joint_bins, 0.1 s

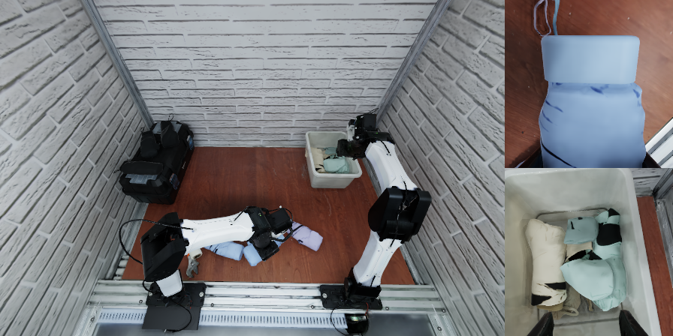R joints -5 112 109 -50 0 0, 514 -357 218, 58 -6 -81, -11 -99 0, 53. L joints -64 101 72 -54 -1 -8, 150 -4 84, 6 -11 -99, -83 -55 1, 60. Camera -94 29 861, 62 1 -78, 1 -100 -1

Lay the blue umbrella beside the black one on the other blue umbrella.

128 128 128 128 128 128 147 139 116 115 129 129 118 53
